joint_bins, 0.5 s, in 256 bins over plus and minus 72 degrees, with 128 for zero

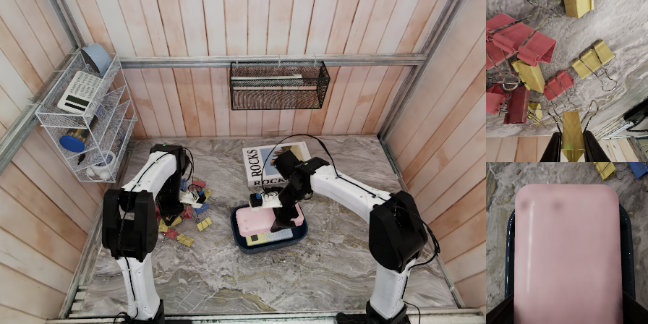R joints 32 109 87 -57 -27 -67, 300 -32 105, -11 47 -87, 98 19 -2, 87. L joints -7 115 94 -89 -10 58, 303 294 97, -30 21 -93, -89 -42 19, 20. Camera -118 60 886, 64 -1 -77, -3 -100 -1

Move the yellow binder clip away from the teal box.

128 132 115 145 128 128 218 151 96 92 151 139 138 20
